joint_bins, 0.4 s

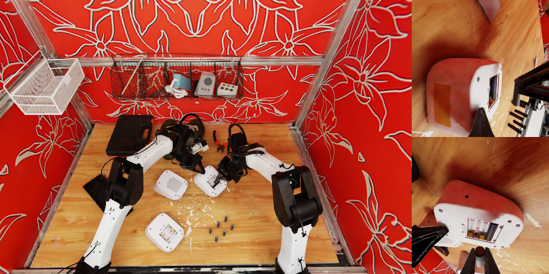R joints 19 111 79 -42 -26 55, 374 -107 77, 11 48 -87, -52 -72 -46, 9. L joints -27 144 126 -63 44 6, 407 -34 66, -21 -67 -71, -50 -55 67, 0. Camera -110 -45 873, 67 0 -75, 0 -100 0

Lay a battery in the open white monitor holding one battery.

128 142 139 123 126 138 0 128 128 128 128 128 128 0
